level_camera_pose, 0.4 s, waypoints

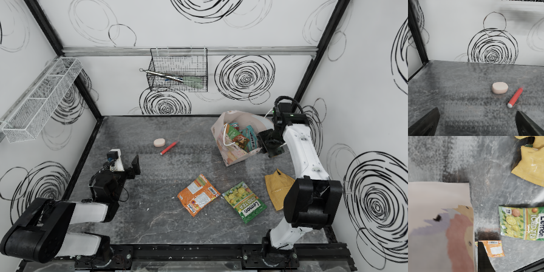R 234 672 476, -20 95 26, 36 31 -88, 4. L -334 728 477, 1 13 99, 100 -5 -1, 88. Camera 879, 0 77 64, 100 0 0
R558668369480595526536531412004 L417682369501513599600495499088

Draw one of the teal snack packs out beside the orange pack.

R560654374484583554532556423001 L430672366504518598596472501088
